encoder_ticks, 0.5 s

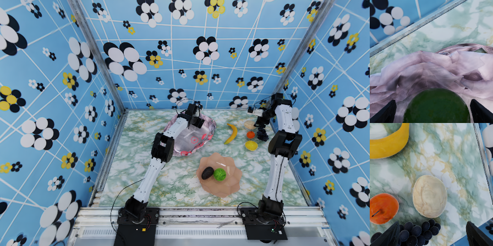R joints -16 147 148 -74 -18 -84, 547 -413 105, 35 20 -91, 89 -38 26, 82. L joints -26 159 144 -31 4 7, 607 -12 37, 58 -37 -73, -57 -82 -3, 93. Camera -123 72 888, 64 0 -77, 0 -100 -1
1864,3724,3735,1207,1848,1098,82,1751,3853,3684,1693,2093,2133,93

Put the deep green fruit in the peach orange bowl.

1862,3702,3748,1197,1842,1097,83,1749,3848,3649,1725,2080,2123,93
